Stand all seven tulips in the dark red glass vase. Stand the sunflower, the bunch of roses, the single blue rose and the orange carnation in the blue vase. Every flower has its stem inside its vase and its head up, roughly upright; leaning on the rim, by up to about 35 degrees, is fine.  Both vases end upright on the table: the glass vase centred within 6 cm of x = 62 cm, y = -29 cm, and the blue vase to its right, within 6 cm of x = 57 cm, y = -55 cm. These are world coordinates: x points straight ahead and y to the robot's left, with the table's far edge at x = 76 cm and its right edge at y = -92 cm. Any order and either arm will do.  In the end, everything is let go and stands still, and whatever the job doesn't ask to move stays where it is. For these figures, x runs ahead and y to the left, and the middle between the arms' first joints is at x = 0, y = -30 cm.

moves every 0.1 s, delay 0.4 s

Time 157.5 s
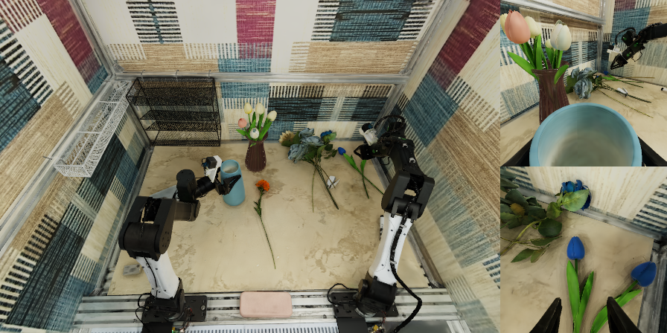C551 R625697435473572564591499540043 L485673388582501558558498418077

R499496501
R499496501
R499496501
R499497501
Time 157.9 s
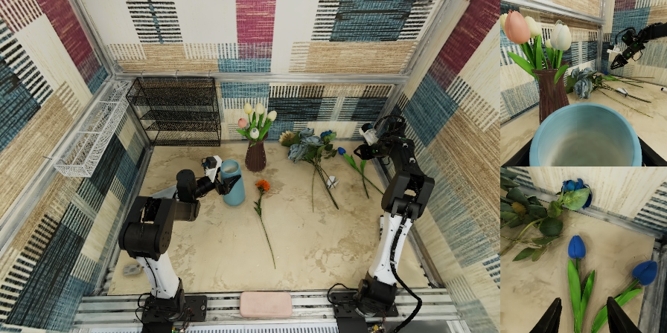C551 R625697435473573563591499541043 L485673388582501558558498418077

R499498500
R500498500
R500498500
R500498500
R499498500
R499498500
R499498500
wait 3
R499500503
R497502505
R494507512501499499492
R491512518501499498492
R487522525501499498486
R485537526498499498491
R489550519494500498491
R494554513492502498495
R500552503491503499500
R502548498491503500500
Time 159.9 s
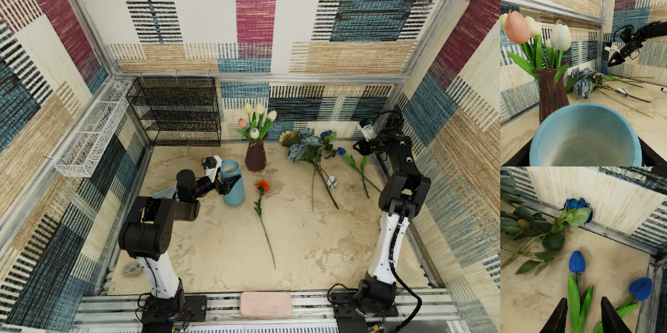C551 R622694441472569566590495543030 L485673388582501558558498418077

R504543496491503500500
R504541496491503500500
R504537496492503500500
R503534495492503500500
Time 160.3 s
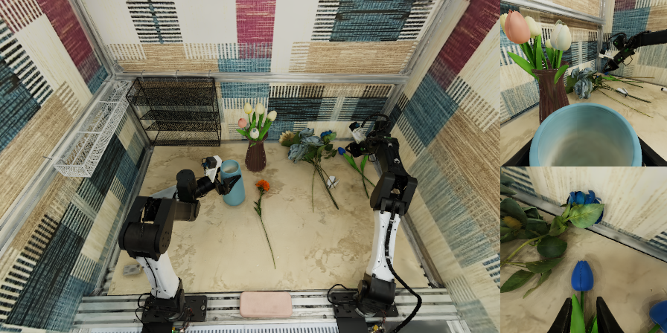C551 R618704445471571564589495545024 L485673388582501558558498418077

R503530494493503500500
R503528495493503500500
R504528495494503500500
R504527495494503500500
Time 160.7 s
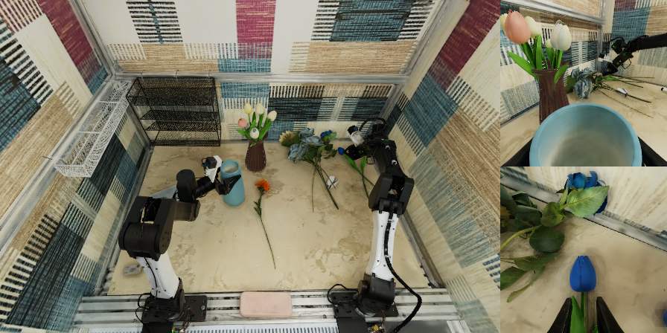C551 R618710445471573562589497545024 L485673388582501558558498418077

R503527495494503500500
R503527495494503500500
R503527495494503500500
R503525495494502500500
R502520496495502500500
R501511497497501500500
R500498499
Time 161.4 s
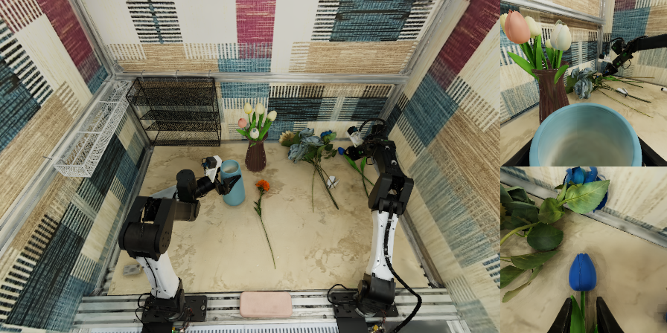C551 R618711445472574561589497545024 L485673388582501558558498418077

R500497500
R500497500500500500477
R500497500500500500477
R500497500500500500492
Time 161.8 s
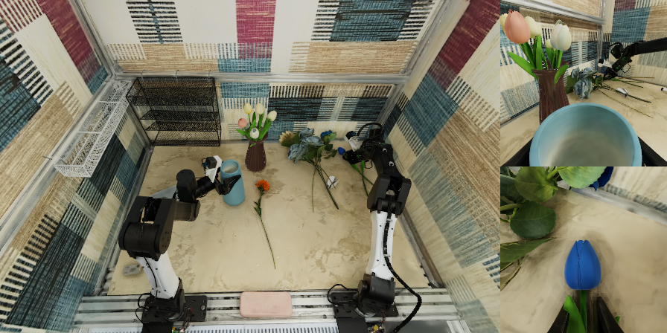C551 R619718444473577558590500543024 L485673388582501558558498418077

R500497500
R500497500
R500497501
R500497501
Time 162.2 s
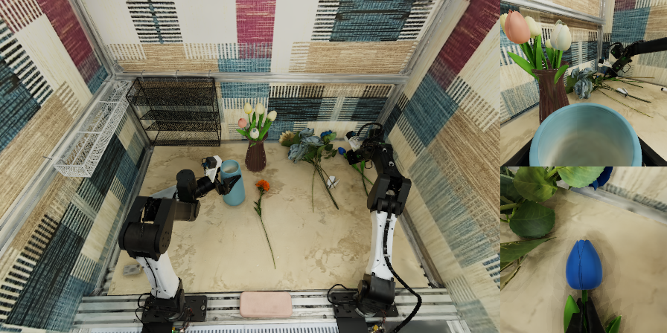C551 R619718444473577558590500543004 L485673388582501558558498418077

R499497501
R499498501
R500498501
R500498501
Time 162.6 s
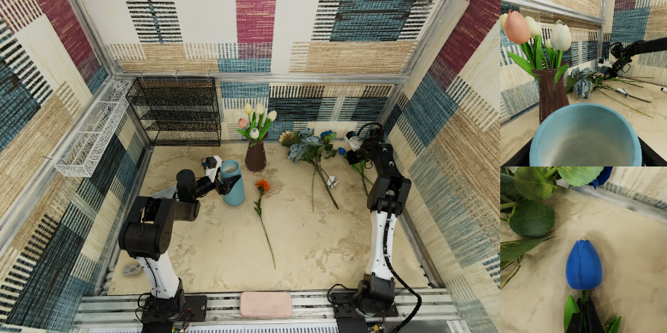C551 R619718444473577557590500543004 L485673388582501558558498418077

R499498501
R499498501
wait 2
R500498501
R499498501
R499497501
R499498501
R500497500
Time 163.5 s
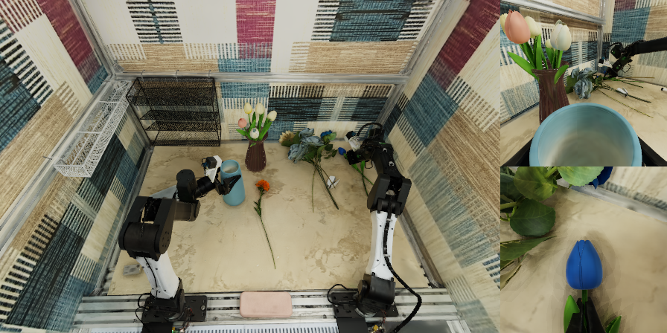C551 R619718444473577557590500543004 L485673388582501558558498418077

R500497500
R499495500
R499491501501499500498
R500484502503500500498
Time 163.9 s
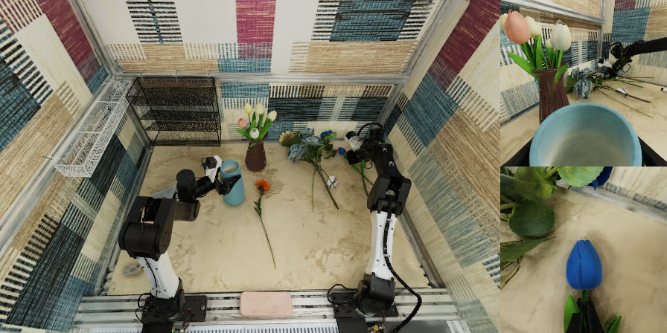C551 R619718444473577558590500543004 L485673388582501558558498418077

R500477502504500499498
R500467503506500499498
R501456506508500498498
R502451508510500498498
R502451508510500498498
R502455507509500499498
R501460504508500500498
R502462501510500503498
